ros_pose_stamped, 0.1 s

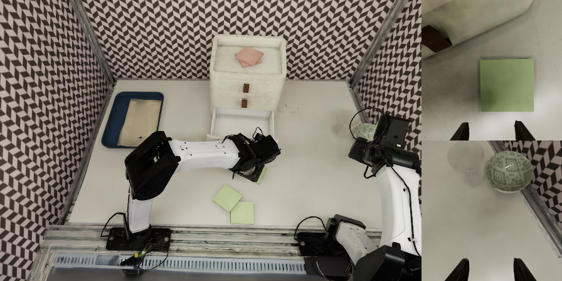R 236 -398 175, 56 -29 -77, -47 -88 -1, 44. L 229 -46 66, 38 -13 -92, -44 -90 -5, 45. Camera -198 47 859, 57 4 -82, 3 -100 -2
right_pose: {position: {x: 0.2365, y: -0.3983, z: 0.1749}, orientation: {x: 0.913, y: -0.230, z: 0.329, w: 0.078}}
right_gripper: {position: 0.0443}
left_pose: {position: {x: 0.2289, y: -0.0457, z: 0.0658}, orientation: {x: 0.953, y: -0.224, z: 0.204, w: 0.020}}
left_gripper: {position: 0.0451}

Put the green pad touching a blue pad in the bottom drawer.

right_pose: {position: {x: 0.2338, y: -0.4114, z: 0.1841}, orientation: {x: 0.920, y: -0.222, z: 0.313, w: 0.076}}
right_gripper: {position: 0.0446}
left_pose: {position: {x: 0.2298, y: -0.0583, z: 0.0667}, orientation: {x: 0.952, y: -0.209, z: 0.218, w: 0.045}}
left_gripper: {position: 0.0458}
